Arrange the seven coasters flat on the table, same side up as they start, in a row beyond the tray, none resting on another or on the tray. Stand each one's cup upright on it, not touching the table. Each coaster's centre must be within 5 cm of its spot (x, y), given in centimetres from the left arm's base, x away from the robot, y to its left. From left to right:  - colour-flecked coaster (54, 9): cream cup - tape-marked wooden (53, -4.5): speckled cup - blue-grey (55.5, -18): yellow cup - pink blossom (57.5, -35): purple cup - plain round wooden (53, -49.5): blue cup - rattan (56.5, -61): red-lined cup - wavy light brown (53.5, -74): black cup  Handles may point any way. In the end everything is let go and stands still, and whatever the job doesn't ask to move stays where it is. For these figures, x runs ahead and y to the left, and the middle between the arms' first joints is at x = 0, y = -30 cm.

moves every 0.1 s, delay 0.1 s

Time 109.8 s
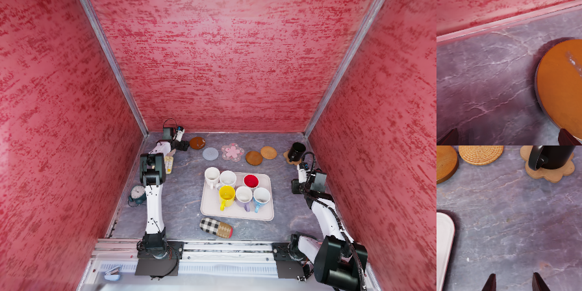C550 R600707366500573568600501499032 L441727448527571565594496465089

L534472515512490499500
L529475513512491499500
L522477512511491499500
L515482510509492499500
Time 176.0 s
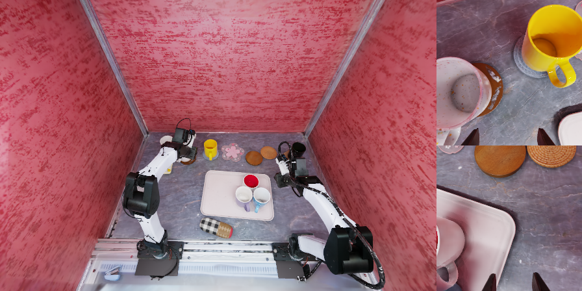C550 R575702369484582555597501526032 L462696404520581556595499467055

R464500502489490496500 L479508469503497499506
R475500500492493497500 L484505479503498499500
R477502499492493497500 L485503481504498498510
R475503498491493496500 L484506479504498498510
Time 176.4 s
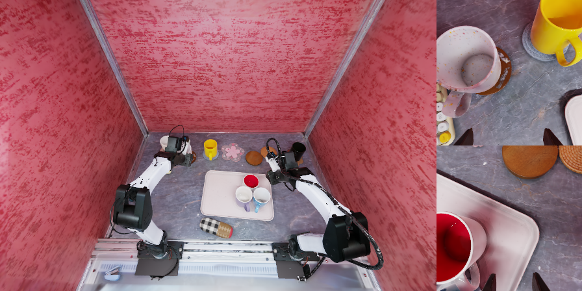C550 R565702370481586547593501536032 L455697395518579559596500471065

R467503501491490495500 L480512469502498498506
R475502500493493496500 L487509478
R485503498494496497500 L488508479502500498511
R491503497495497497500 L487511477503500498510
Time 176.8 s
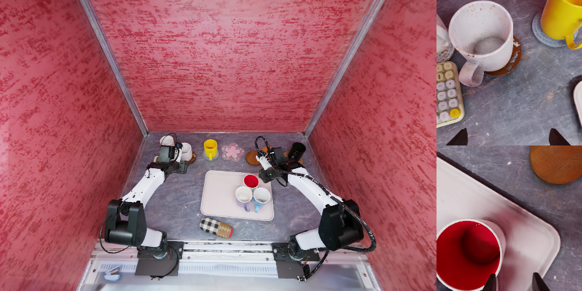C550 R555703371479590539589501545032 L449698385516576562597500475075

R489503499495497497500 L482516468502499498506
R491503498496497497500 L488511477
R495502498497498497500 L490509482501500498510
R499502497497500498500 L492510484501501498509
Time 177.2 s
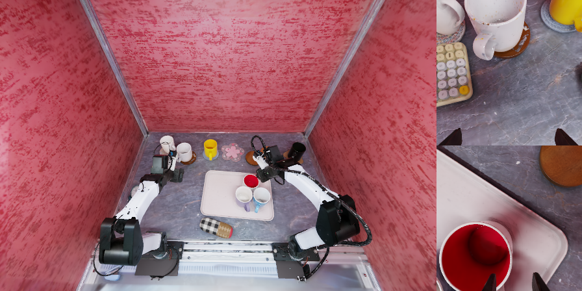C550 R552703372479591536588502548032 L443701376515574565597501478085

R500501498498500498500 L490515480500500498505
L492514482
L495511487500501498500
L497509491
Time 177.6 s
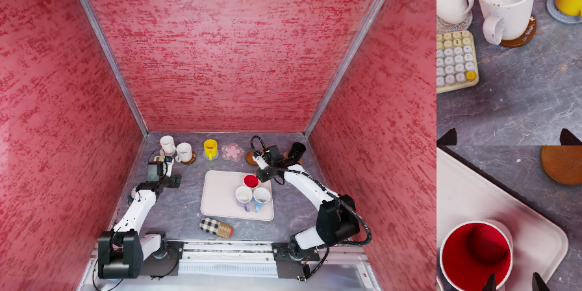C550 R552703371479591535588501548032 L439703370513573567598501480091

L499509492
L499508493
L499509493499502498500
L499509493
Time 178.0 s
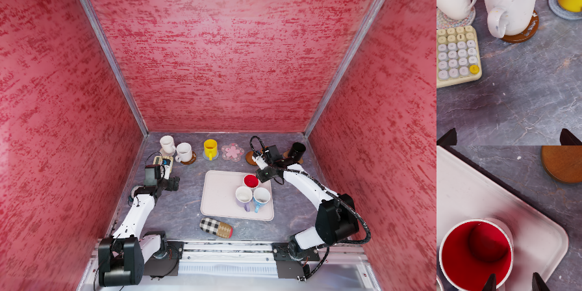C550 R552703371480592534588501548032 L437704367513572568598501480091

L499510493
L500509495499501498500
L501508497
L503507498
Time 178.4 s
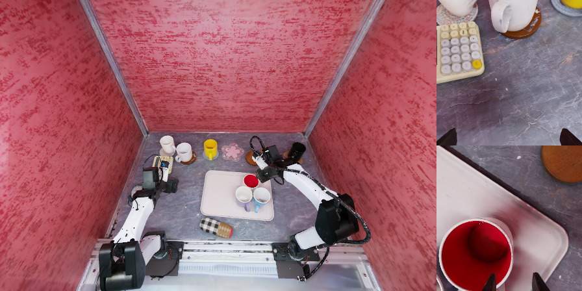C550 R552704371481592534588501548032 L436705365513572569598501480091

L503506500498502498500
L503506500498502498500
L503506500498502498500
L502506500498501498500
L502506500
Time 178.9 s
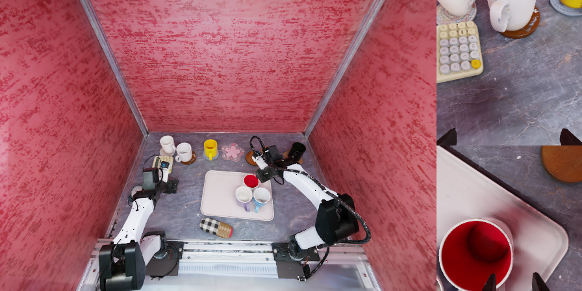C550 R552704371481592534588501548032 L436705365514571569598501480091

L502506500
L501504500
L500502500
hold
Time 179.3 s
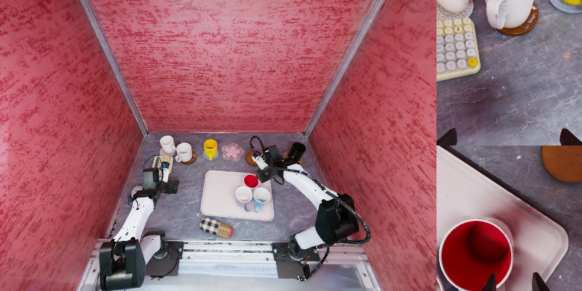C550 R552704371481592534588501548032 L437707365515572567598499479091

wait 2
R499505501
R499510503
R498520505
R497530506
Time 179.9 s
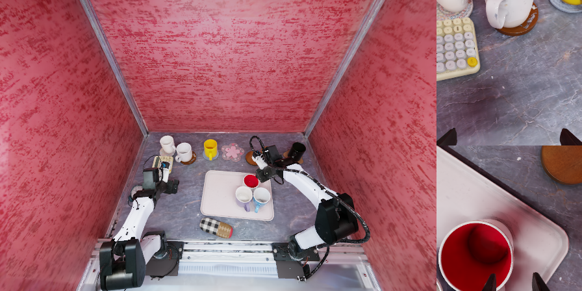C550 R552704372480592534588501548032 L437707365515572567598499479091

R498535504
R497533505
R497525505
R497520506
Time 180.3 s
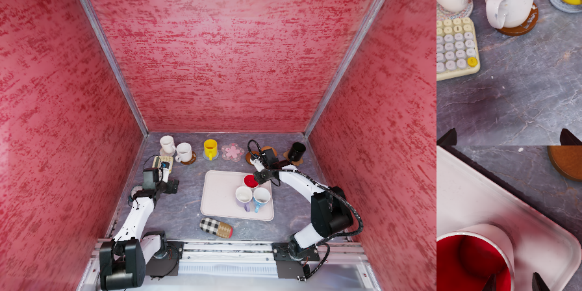C550 R551713373481593533588501548032 L437707365515572567598499479091

R499514503
R500510501
R501508498500500500481
R502508497499500500481
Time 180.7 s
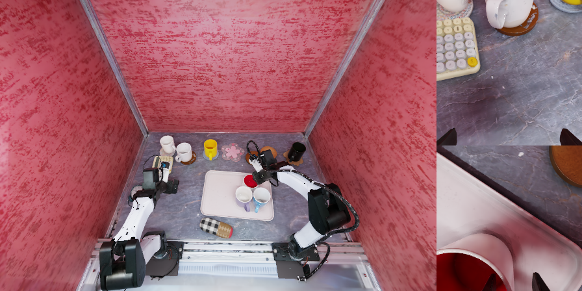C550 R550716375480592535587501548028 L437707365515572567598499479091

R502510495499500499485
R503510495498500499494
R503509496
R503508497
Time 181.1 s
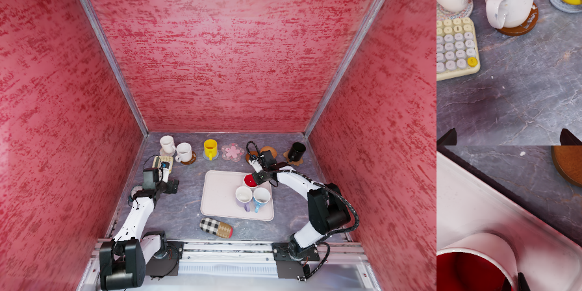C550 R550717375480592535587501549007 L437707365515572567598499479091

R503508497499500499493
R503509497499500499493
R503503497499500499494
R503497497
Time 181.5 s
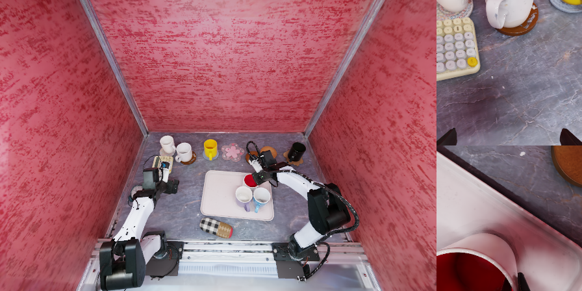C550 R550717375480592535587501549007 L437707365515572567598499479091

R503483497
R503468497
R502463498
R500462500
R500472499
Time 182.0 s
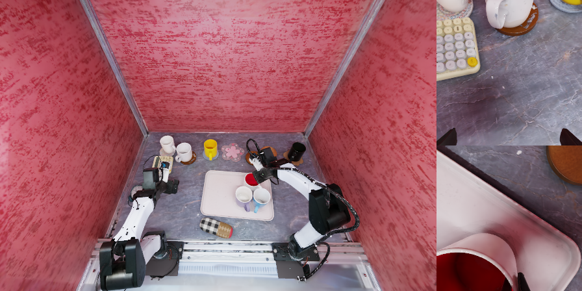C550 R551712375483593532588500548007 L437707365515572567598499479091

R500479497
R500482498502500502494
R499482500503500503494
R498481501504500503494
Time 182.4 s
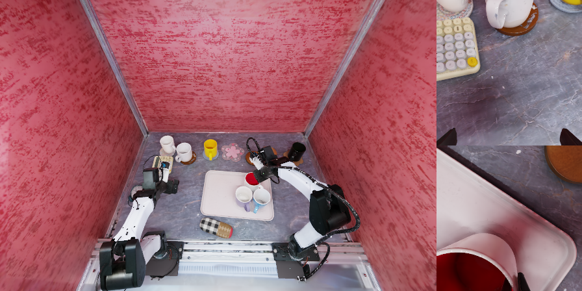C550 R551711374484594530588500548007 L437707365515572567598499479091

R498481503504500503494
R498483503504500503494
R498488503503500503494
R498495501
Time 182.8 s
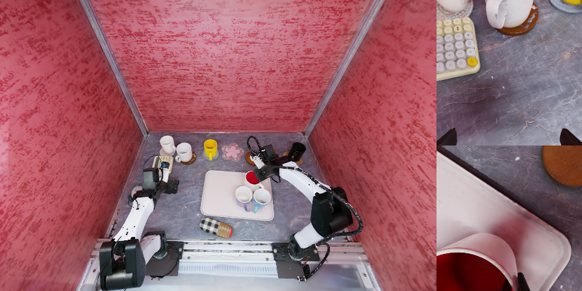C550 R551707374482593533588499548007 L437707365515572567598499479091

hold
hold
hold
hold
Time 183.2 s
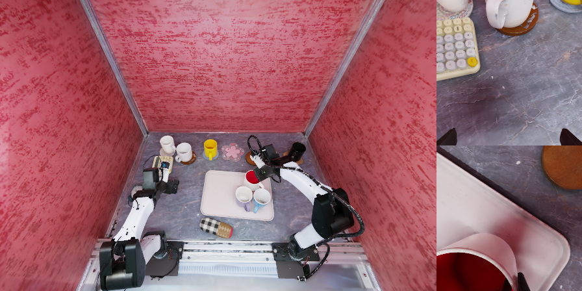C550 R551706374481592534588500548007 L437707365515572567598499479091

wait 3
R505501507500502500494
R509501513500505500494
R517501525500509500494
R523502534500512499494
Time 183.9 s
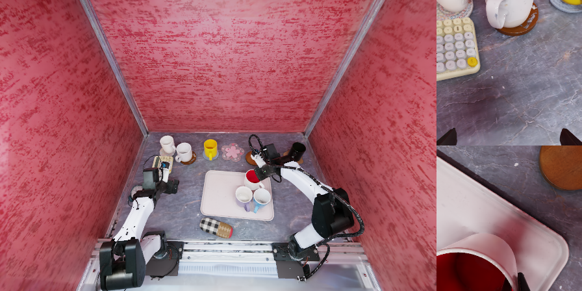C550 R552705376481592534589501546007 L437707365515572567598499479091

R524505535499513498494
R525506535499514498494
R527506535499514498494
R528506534499514497494
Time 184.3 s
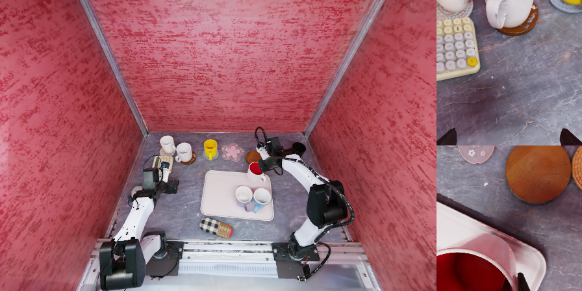C550 R559705387484592537594503534007 L437707365515572567598499479091

R531506535499515497494
R531507535498516496494
R530508534498516496494
R531508534498516496494
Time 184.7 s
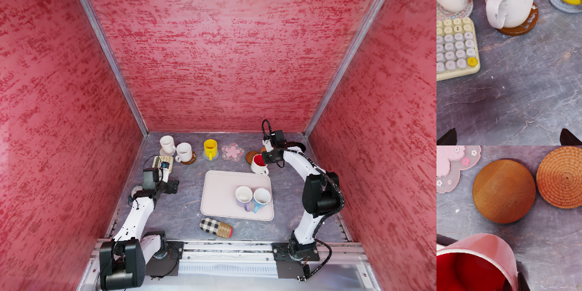C550 R567704399489591539598503520007 L437707365515572567598499479091

R533509533498517496494
R533509532497516496494
R533509533497517496494
R533509533497517496494
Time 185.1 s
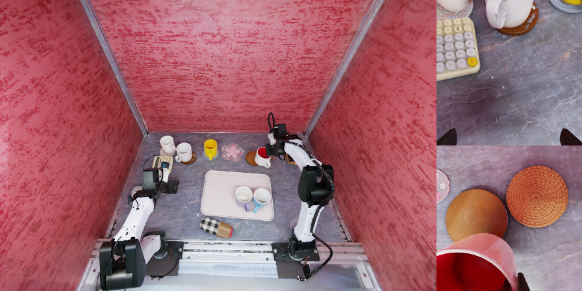C550 R575705411494591540600504505007 L437707365515572567598499479092

R532510531497517496494
R533511530497517496494
R535512530496517496494
R533512527496516496494
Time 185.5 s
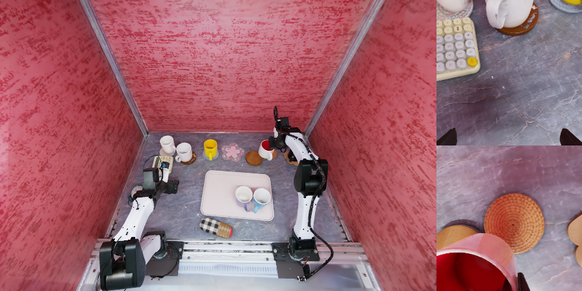C550 R583705424500591541599504489007 L437707365515572567598499479092

R529518521496514496494
R525525513495512496494
R517530504494509496494
R512532500495506496494
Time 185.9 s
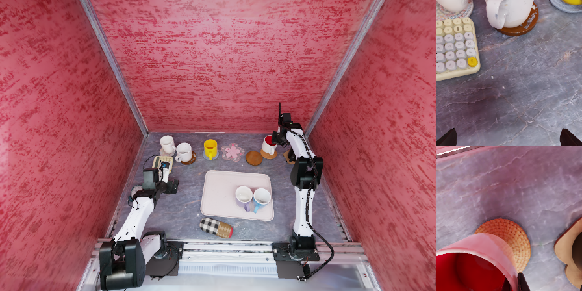C550 R590707432505591541597505477007 L437707365515572567598499479092

R509530498496504496494
R509528499498503495494
R509522501499502495494
R509515502500502495494
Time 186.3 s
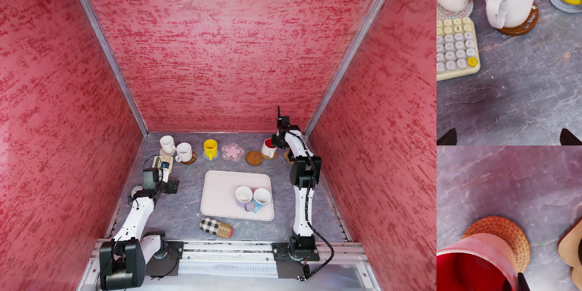C550 R591714431506593537597504474007 L437707365515572567598499479092

R508508503501502495494
R508508503500502495494
R508507501499502495524
R508506500499502495524
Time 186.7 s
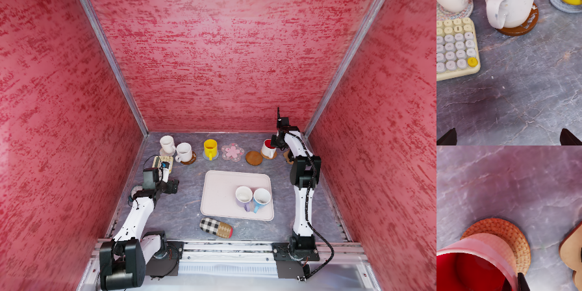C550 R591715432506592538596504474010 L437707365515572567598499479092

R507506500499501496517
R507508497498501496500
R507501496497501496500
R506495495497501496500
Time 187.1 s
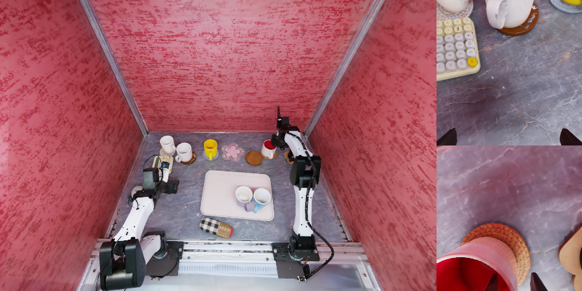C550 R591714433507592540596504474029 L437707365515572567598499479092

R505480489496501496500
R504472482495501496500
R504475477494501496500
R504480474493501496500
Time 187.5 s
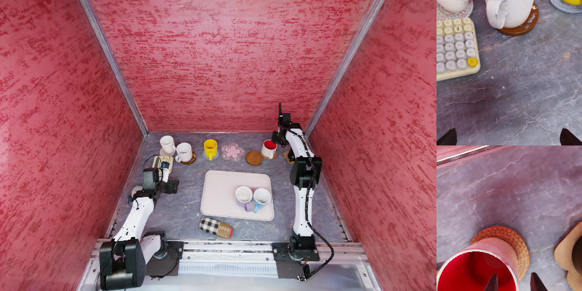C550 R591707434507591542596505474029 L437707365515572567598499479092

R505487478494501496500
R505493484495501496500
R506498488496501496500
R506500490496501496500
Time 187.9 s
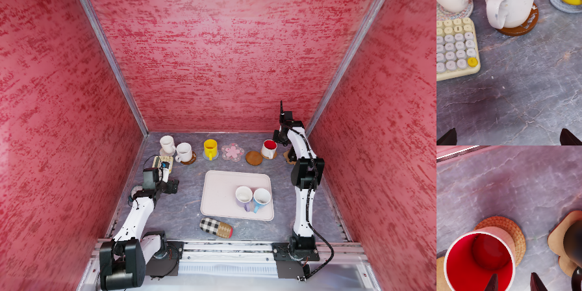C550 R591702431507591540596505474029 L437707365515572567598499479092

R506500490496501496500
R506500490496501496500
R505499492497501497500
R503498495498500497500
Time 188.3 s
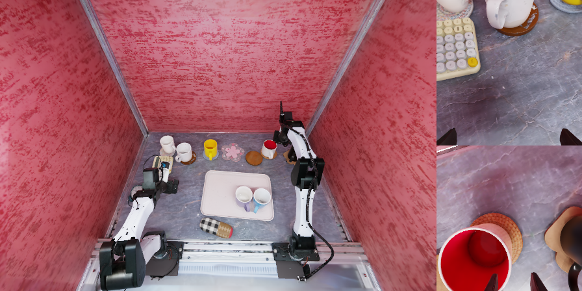C550 R592703429508592538596502473029 L437707365515572567598499479092

R502498497
R501498499
hold
hold
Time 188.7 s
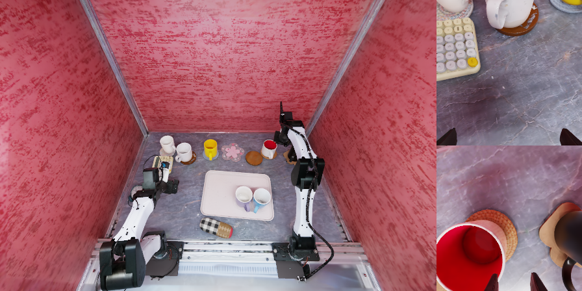C550 R593703428511593536596500472029 L437707365515572567598499479092

R499499502
hold
hold
R499502500
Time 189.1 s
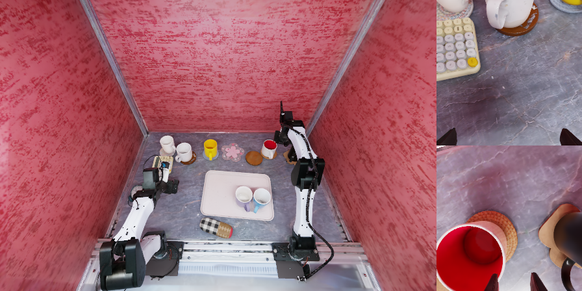C550 R593702428511592537596500472029 L437707365515572567598499479092

R499502500
R499502500
R499502500
R499502500
R499502500
R499502500
R499502500
R499502500
R499502500
R497498494500499501500
R494494487500497501500
R490489475500493501500
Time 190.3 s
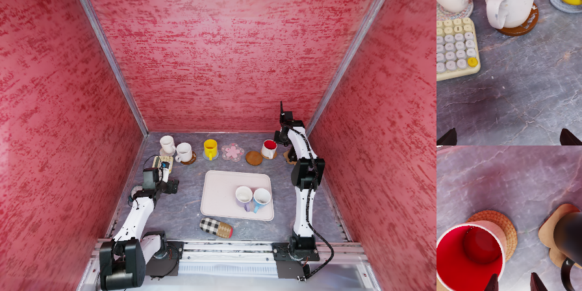C550 R593702427511593536596499473029 L437707365515572567598499479092

R485481468502490501500
R482478467503488501500
R481480468504487501500
R481486468503486502500
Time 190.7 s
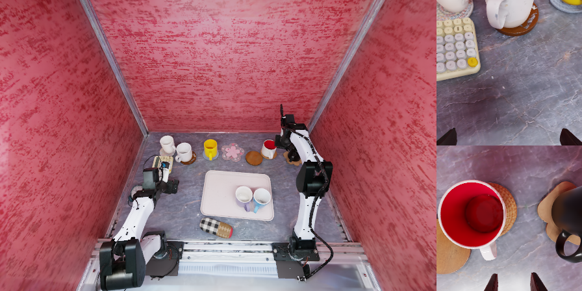C550 R589697415508593536598499481029 L437707365515572567598499479092

R481493465502486502500
R485497477501489502500
R484498476502489502500
R483499473502488502500
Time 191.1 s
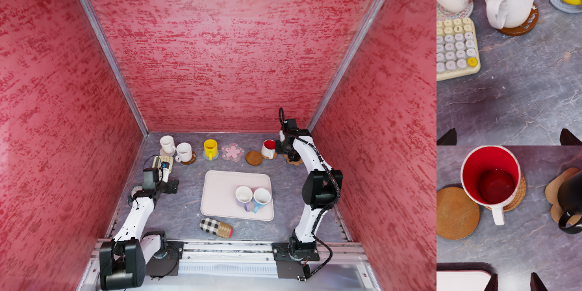C550 R585693404504593538600499492029 L437707365515572567598499479092

R481501463500486501500
R485497475501489501500
R485496476502489502500
R484501471501488502500
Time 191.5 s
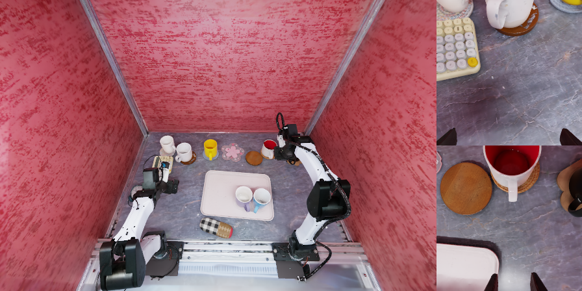C550 R580692394500592539600499503029 L437707365515572567598499479092

R481505461499487502500
R484502472500489502500
R484501473500489502500
R484505469499489502500
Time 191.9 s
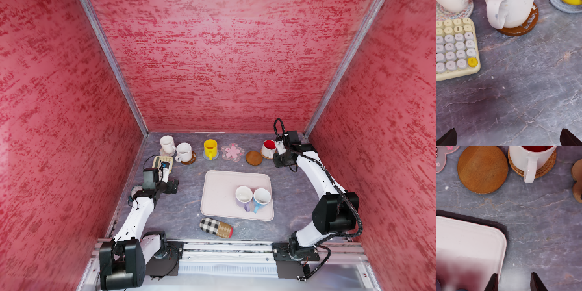C550 R576691383495592539599499514029 L437707365515572567598499479092

R481509460498487502500
R485506470499490502500
R485505470499489502500
R484509467498489501500
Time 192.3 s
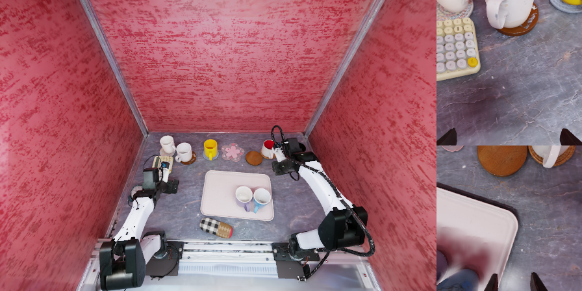C550 R572690373491591540597499524029 L437707365515572567598499479092

R481513458497487501500
R486510469497490502500
R488511472497491502500
R489514475496492501500
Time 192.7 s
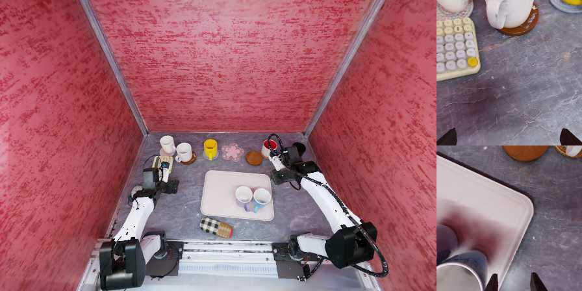C550 R568691362487591539594499535029 L437707365515572567598499479092

R487517472496491501500
R489513475497492501500
R491511479497494501500
R493511484497495501500
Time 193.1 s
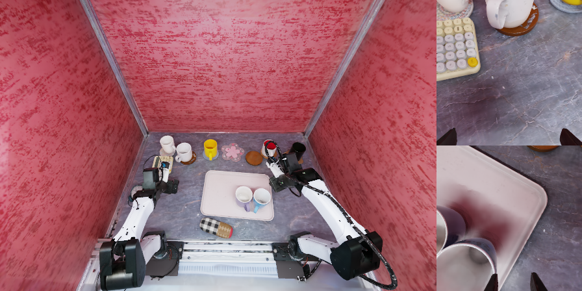C550 R565694355484591538591498542029 L437707365515572567598499479092

R494512486496496501500
R495512487496497501500
R494512488496496501500
R494512488496496501500
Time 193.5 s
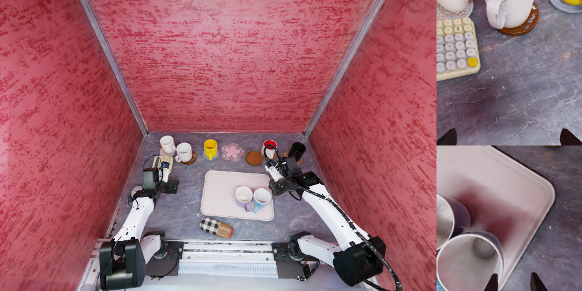C550 R563695351483591537589498545029 L437707365515572567598499479092

R494512488496497501500
R495510490497497501500
R496508492497498502500
R497507495497499502500
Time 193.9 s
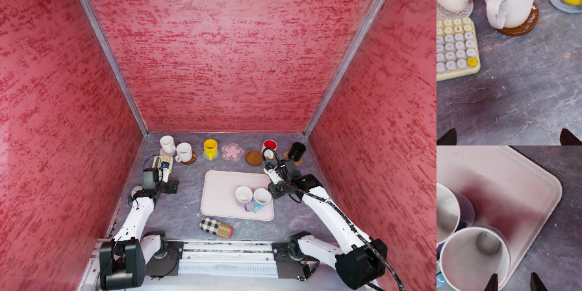C550 R562696349482591537588498547029 L437707365515572567598499479092

R497508496497499501500
R497508496496499501500
R497508496496499501500
R497507497497499501500
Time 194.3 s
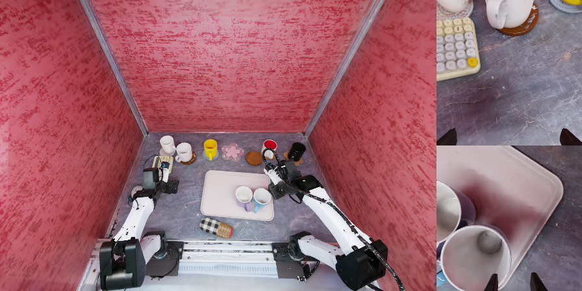C550 R562696348481591536588499548029 L437707365515572567598499479092

R498506498
R499504499
hold
hold
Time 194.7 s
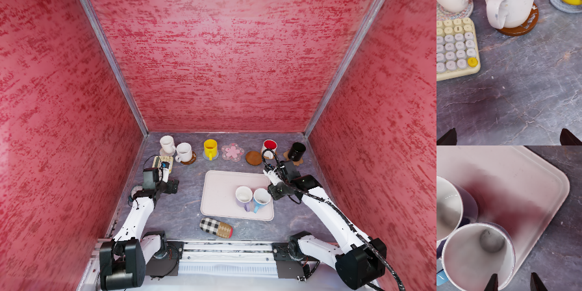C550 R562698348481592534588501548029 L437707365515572567598499479092

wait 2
R500505501
R500510502
R500520503
R499526505
R498526508
